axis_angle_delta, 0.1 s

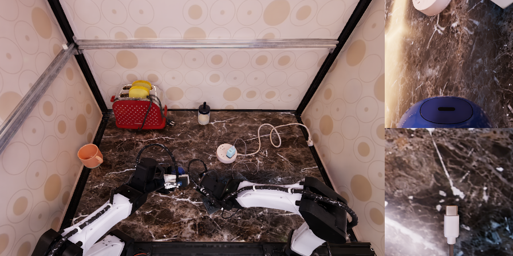R 187 -21 38, 29 16 -94, 50 -87 1, 23. L 267 126 125, 58 -59 -56, -74 -9 -67, 55. Camera -124 62 885, 64 0 -77, 0 -100 1

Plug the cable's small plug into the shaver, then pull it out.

right gripper: 2.4
left position: 0.0 0.0 0.0; rotation: -0.58 -0.01 -0.82 0.1; gripper: 1.4
